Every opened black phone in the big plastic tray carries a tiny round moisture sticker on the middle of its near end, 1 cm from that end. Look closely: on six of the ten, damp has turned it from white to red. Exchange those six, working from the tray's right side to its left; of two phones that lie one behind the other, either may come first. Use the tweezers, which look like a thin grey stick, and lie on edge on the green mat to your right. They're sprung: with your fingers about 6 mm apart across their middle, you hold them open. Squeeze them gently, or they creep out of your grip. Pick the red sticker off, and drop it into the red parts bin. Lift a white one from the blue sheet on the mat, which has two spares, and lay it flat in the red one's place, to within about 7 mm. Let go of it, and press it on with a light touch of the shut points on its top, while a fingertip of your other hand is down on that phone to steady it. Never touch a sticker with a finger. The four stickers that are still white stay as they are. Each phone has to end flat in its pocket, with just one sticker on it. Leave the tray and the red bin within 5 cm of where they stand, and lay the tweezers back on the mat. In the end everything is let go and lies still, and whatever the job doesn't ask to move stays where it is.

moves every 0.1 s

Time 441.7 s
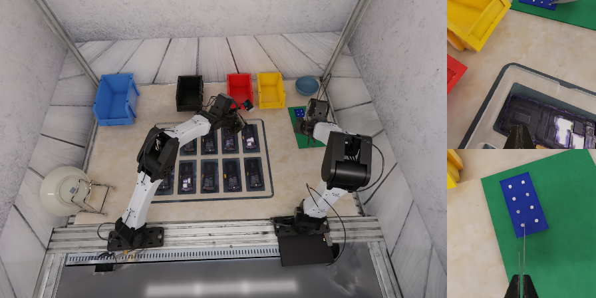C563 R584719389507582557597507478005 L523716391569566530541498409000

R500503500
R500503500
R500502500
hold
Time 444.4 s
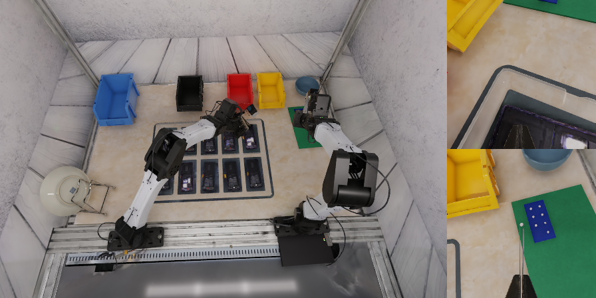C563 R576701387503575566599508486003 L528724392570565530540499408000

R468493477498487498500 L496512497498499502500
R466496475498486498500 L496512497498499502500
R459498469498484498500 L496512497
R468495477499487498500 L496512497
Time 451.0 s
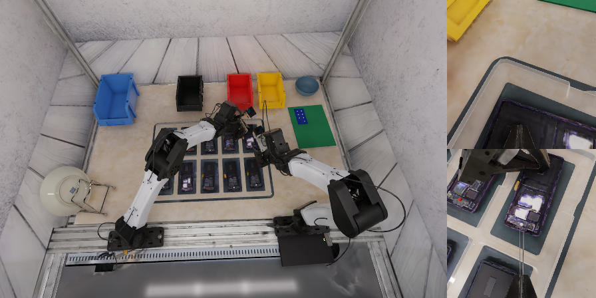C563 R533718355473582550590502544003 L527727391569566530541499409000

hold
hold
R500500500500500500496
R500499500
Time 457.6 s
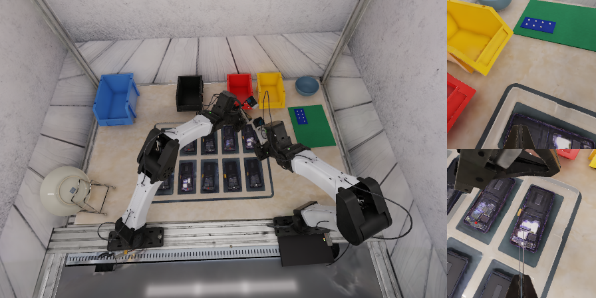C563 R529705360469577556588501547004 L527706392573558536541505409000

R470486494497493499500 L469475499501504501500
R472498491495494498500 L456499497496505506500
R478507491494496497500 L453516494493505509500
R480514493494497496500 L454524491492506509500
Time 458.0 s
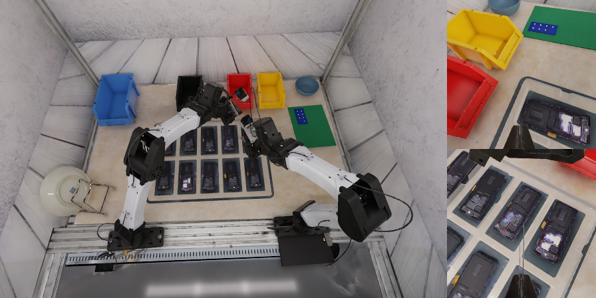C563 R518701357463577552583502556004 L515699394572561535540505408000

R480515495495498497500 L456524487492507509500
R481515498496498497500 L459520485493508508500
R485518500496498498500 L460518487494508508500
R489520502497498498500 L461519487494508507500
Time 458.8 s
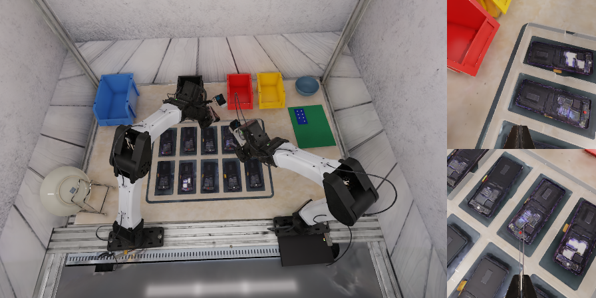C563 R511708357463581547580502560004 L493707391564573523532502405000

R499519501 L488526489495506503500
R500519498498498499500 L491523491495504502500
R501518498498498499500 L494525492495503502500
R500517498 L496526492495503501500
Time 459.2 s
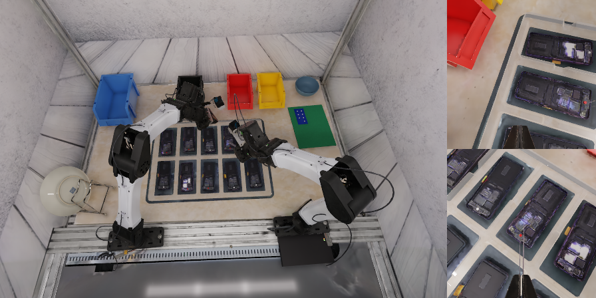C563 R510709357463580547579501561004 L491709390563575521530502405000

R501519497497499499500 L498528492495503501500
R501520497497499499500 L498530493495502501500
R501520497497499499500 L498530494495502501500
R501519496 L499530495495502501500
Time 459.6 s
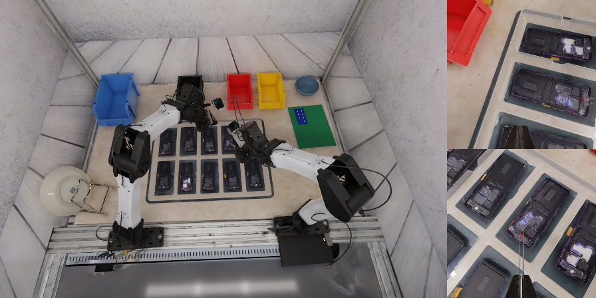C563 R510711358463580547579501561004 L490710389563575520529501404000

R501516496 L499529496496502500500
R502515496 L499528496496502500500
R502514497 L499528496495502500500
R502514496 L499526496495502500500
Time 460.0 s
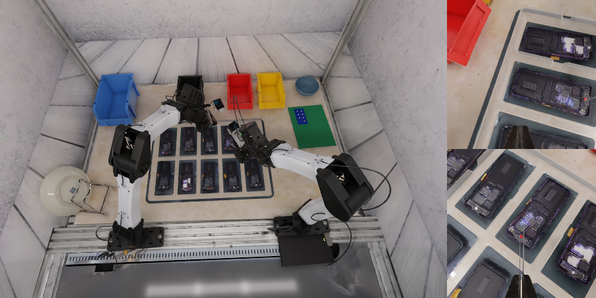C563 R510712358463580547579501562004 L490711389563575520529502404000

R502514496497499499500 L499526496495502500500
R502512496 L499526496495501501500
R501507498 L499524497496501501500
R500502500 L499515497
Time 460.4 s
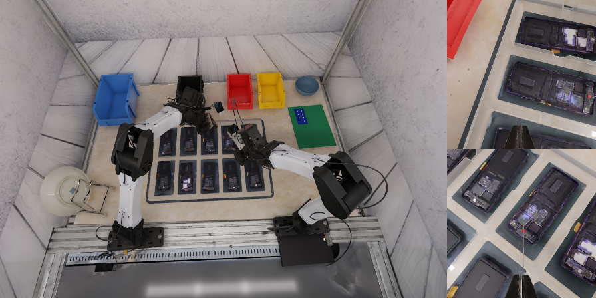C563 R510715356463582544578502562004 L490716388562576517528498404000

L500505499
L500498501
L500497501
L500498500
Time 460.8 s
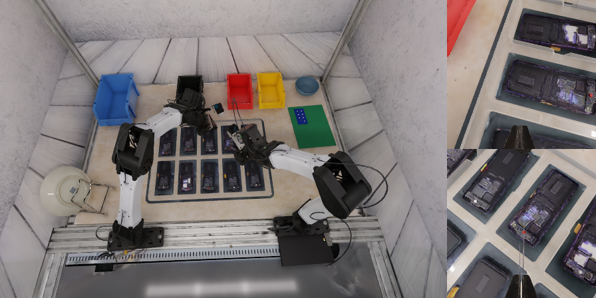C563 R510715357463581544578502562004 L490718388563576516527498404000

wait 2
L500498500
L500498500
L500498500
L500498500
L500498500
R501503499498504501500
R502506497495507503500 L500498500
R502506497495507503500
R503507497496505502500
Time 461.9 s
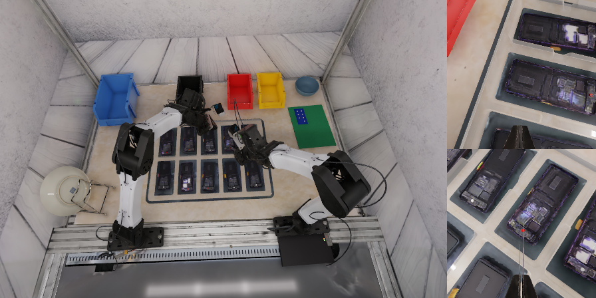C563 R510716356463582544580505559004 L490718388563576516527498404000

R503507496497503501500
R503509495497502500500
R502507496497502500500
R500504498
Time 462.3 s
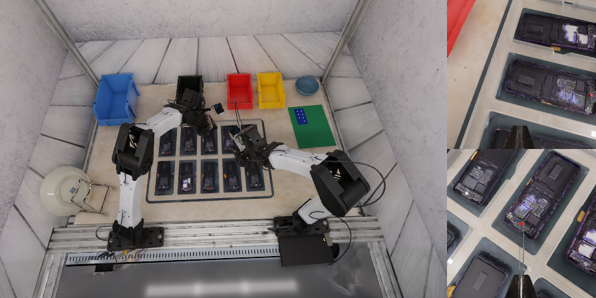C563 R512718355465584542581505558004 L490718388563576516527498404000

hold
hold
hold
hold
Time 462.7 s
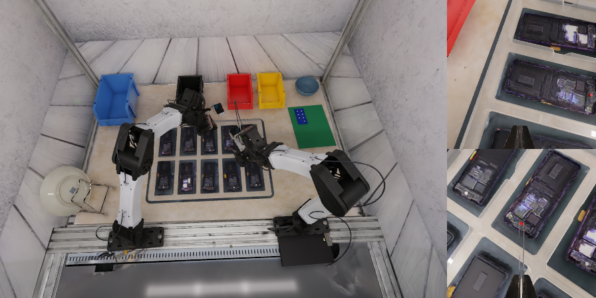C563 R512719355465584542582506557004 L490718388563576516527498404000

hold
hold
hold
hold
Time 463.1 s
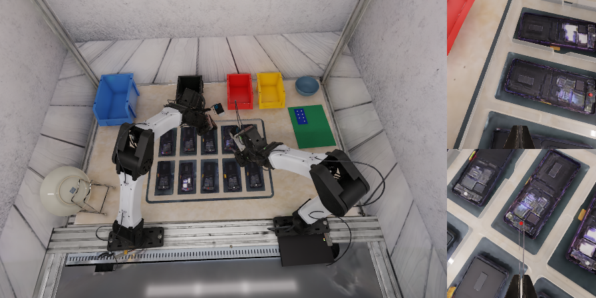C563 R512719355465584542582507557004 L490718388563576516527497404000

L500498501
L500498501
hold
hold
R500500500501499499500 L500498501
R500500500501498499500
L500498501
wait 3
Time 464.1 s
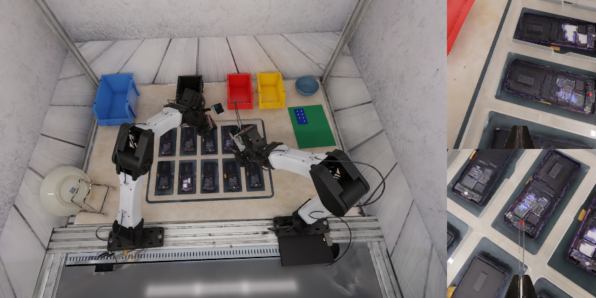C563 R512719355465584542582506557004 L490718388563576516527497404000

hold
hold
hold
R500500500500500500496
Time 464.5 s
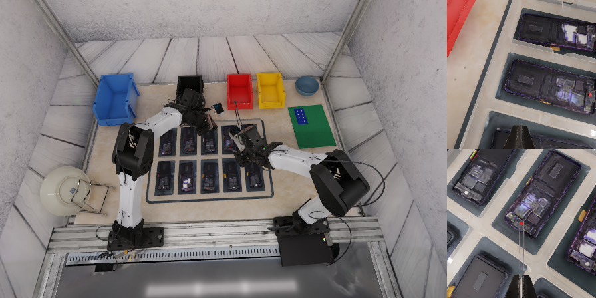C563 R512719355465584542581506558004 L490718388563576516527498404000

R500500500500501501500
R500500500500501501504
hold
hold
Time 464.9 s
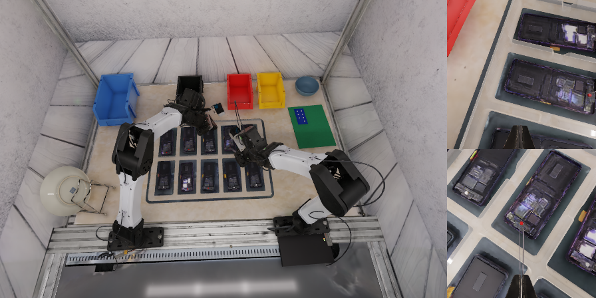C563 R511719355464583542581506558003 L490718388563576516527498404000

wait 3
R498494503501500501500
R496489506503500503500
R493481509505500504500
R490473512508500505500
R494459520508501505500
R498445528507503505500
R504446538506504503500
R512459541504505501500
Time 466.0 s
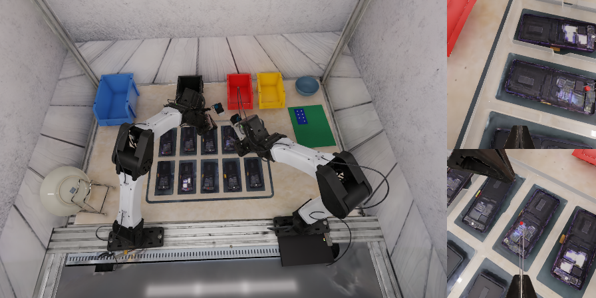C563 R511706365462578549583506555003 L490718388563576516527498404000

R518476538501505499500
R519490537498505497500
R518495538498504497500
R516493541499504497500
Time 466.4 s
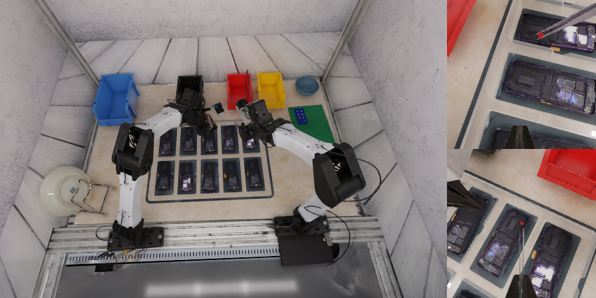C563 R516703377467579551588506548003 L490718388563576516527498404000

R515491543500504498500
R513490544501504498500
R513492544501504498500
R511495544500504498500
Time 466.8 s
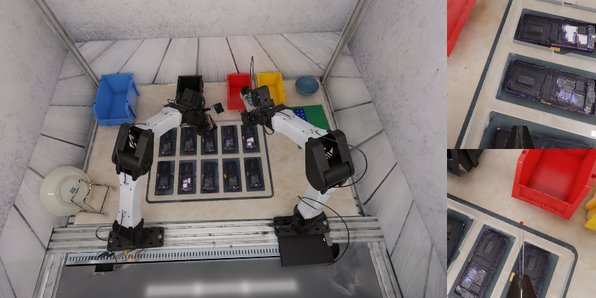C563 R520702392471579553591504542003 L490718388563576516527498404000

R509497545500504498500
R508499543500504498500
R505503536500504498500
R504506529500504497500
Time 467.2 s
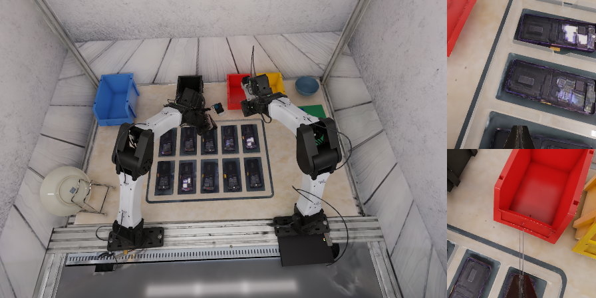C563 R521703405474580554592504538003 L490718388563576516527498404000

R502507524500504497500
R502505521500504498500
R503501516501504498500
R504501512501503498500
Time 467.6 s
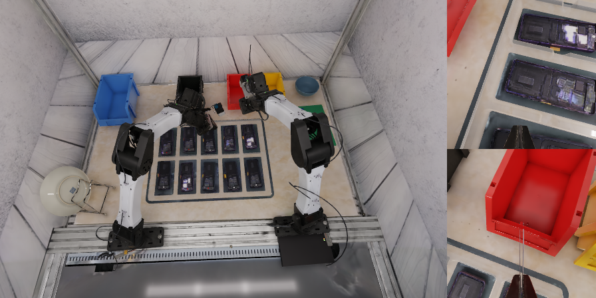C563 R520706409476581554593504537003 L490718388563576516527498404000

R504502510501502498500
R504504510
R504505510
R504504511502502499500
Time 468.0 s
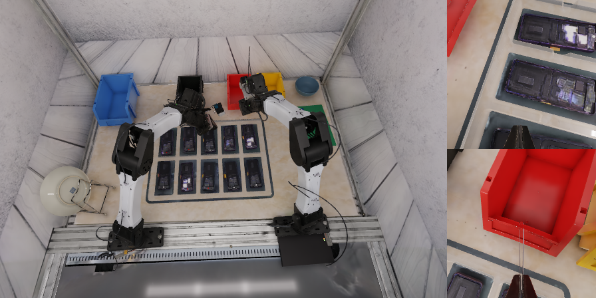C563 R520709409476582553593503536003 L490718388563576516527498404000

R503503512503502499500
R504501511503502499500
R504500510503502499500
R504498509503502499500
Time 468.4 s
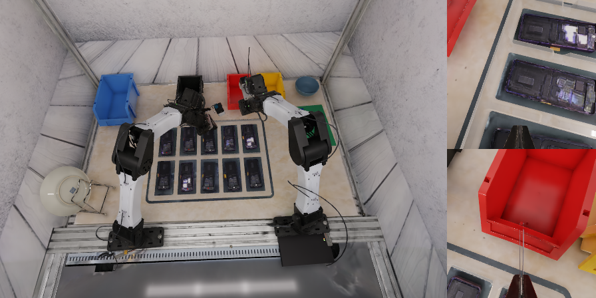C563 R520710410476581553593503536003 L490718388563576516527498404000

R504498508502502499500
R505499507502502499500
R505499507
R504499507
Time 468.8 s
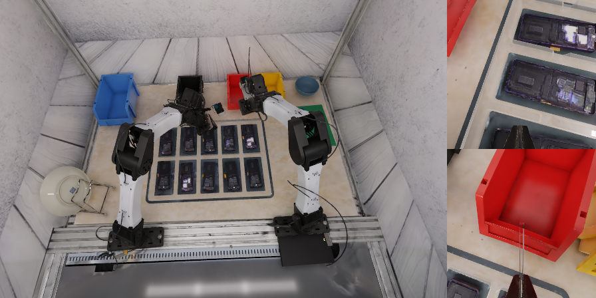C563 R521710411477581554593503536003 L490718388563576516527498404000

R503498506
R501496504
R499495503
R499495502
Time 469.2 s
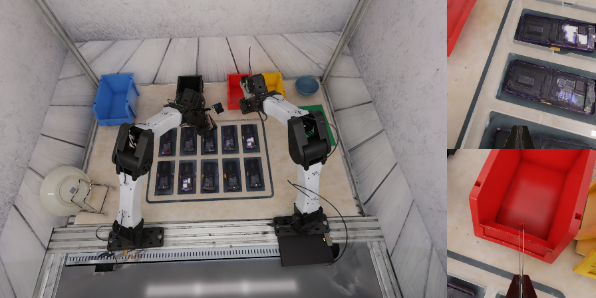C563 R521710412478581555594502535003 L490718388563576516527498404000

R499497501
R499498500
hold
hold
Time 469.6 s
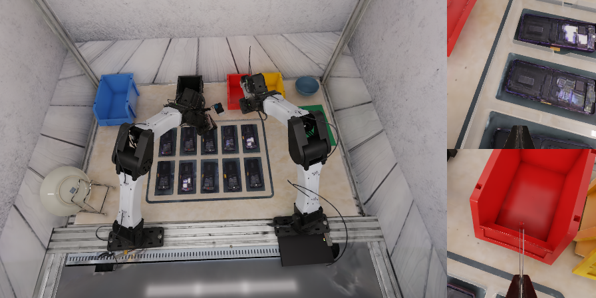C563 R521710412478580555594502535003 L490718388563576516527498404000

R500500500500500500496
hold
R500500500500500500505
R500500500500500500506
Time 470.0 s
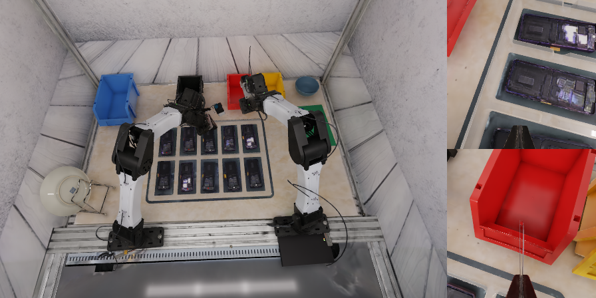C563 R521710412478580555594502535003 L490718388563576516527498404000

R500499501500500500505
hold
R499488504503500501500
R498480506505500502500
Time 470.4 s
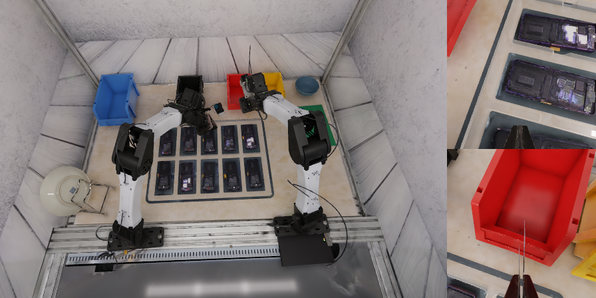C563 R521709413478580556594502535005 L490718388563576516527498404000

R498473492504501501500 L510498500
R499467479503502501500 L520496500
R499467474503502501500 L521497500
R506474464501505501500 L523504497
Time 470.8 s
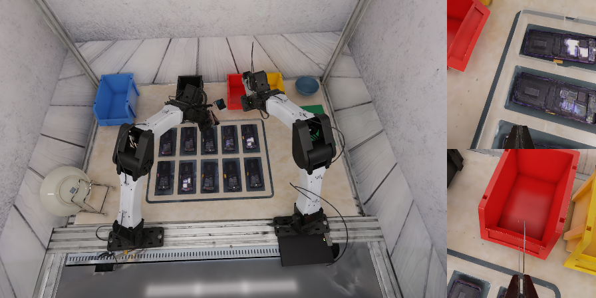C563 R522701410478577560595502532005 L493712391564574520527502404000

R511485458499506500500 L522514494495500501500
R516496452497508499500 L521519494494499502500
R526498461498509499500 L518524495493499502500
R534497471499509500500 L515527494493499503500
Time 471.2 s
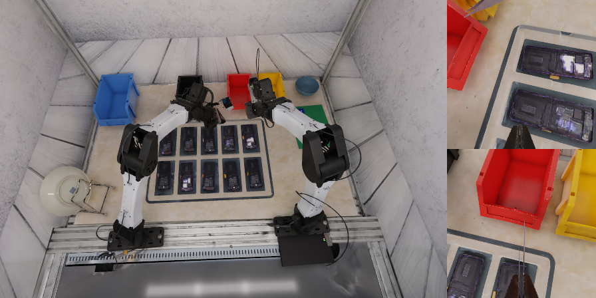C563 R528700399483579559597502525005 L499710391565574520527503404000

R541497478499510500500 L514528494493499503500
R534498485500508500500 L510526494494498503500
R536499488500508500500 L507524494494499503500
R536499489500507500500 L504523494495499502500
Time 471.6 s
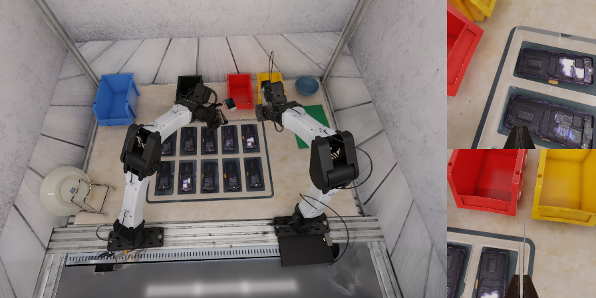C563 R538700396488579560599502517005 L502712391564574520527502404000

R542500488499508500500 L503522495495499502500
R534498491500506500500 L503522495495499502500
R532499490500505500500 L503522495495499502500
R532500488499504500500 L503520495496500502500
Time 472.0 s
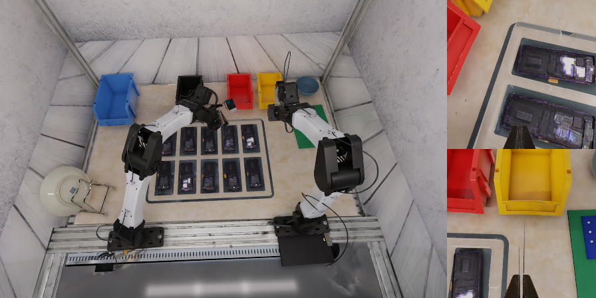C563 R552701395495580560600502505005 L502715390563575518528500404000

R539502487499505500500 L502514496497500501500
R531500489500504500500 L501506498
R530501489500504500500
R529501489499503500500
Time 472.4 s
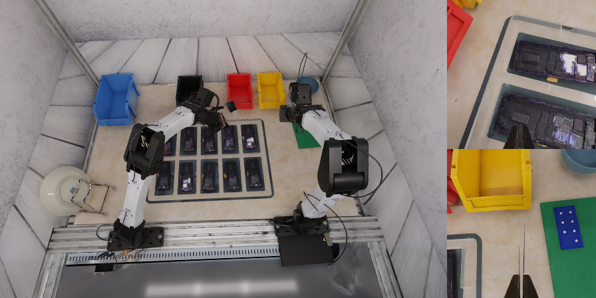C563 R564702394501581559600501497005 L503717389563576517528498404000

R536501489499504501500
R530500490500503501500
R528504489499503500500
R527508489499503500500
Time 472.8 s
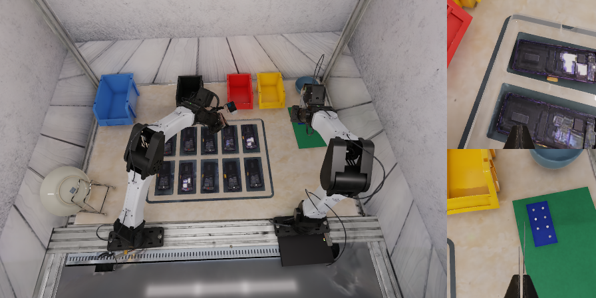C563 R577703393506581558599501488005 L502717389563576517528498404000

R531510490499504501500
R525509491500503501500
R517516493499502501500
R508523494498500501500
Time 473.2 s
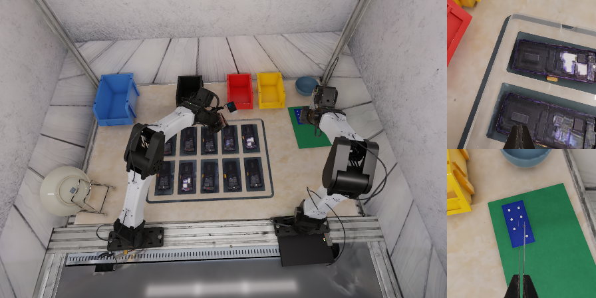C563 R587704392510580558598501481005 L502718389563576517528498404000

R506527495498500501500
R507527495
R505521495498500501500
R501517496
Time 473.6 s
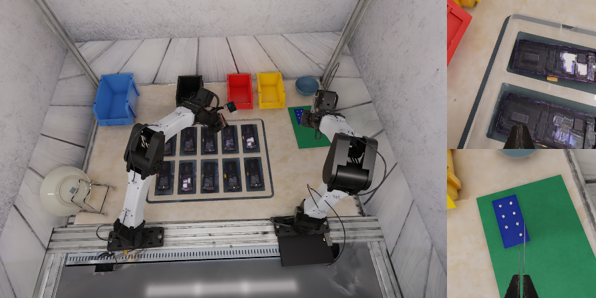C563 R589709391511581557598501479005 L502718389563576517528498404000

R497516497
R496519495
R496521495498498501500
R496520494498498501500
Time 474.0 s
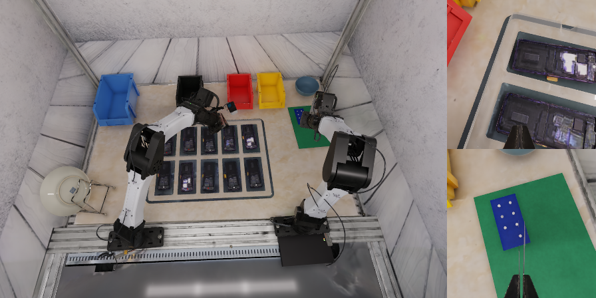C563 R589712392512581558598501479005 L502718389563576517528498404000

R497519495
R497516495
R497513495
R496511494498498501500
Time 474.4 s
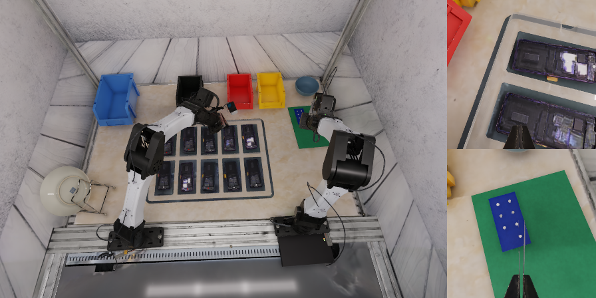C563 R590714392512580558598501479005 L502718389563576517528498404000

R496510494498498501500
R497510493498498501500
R497509494498498501500
R498505497
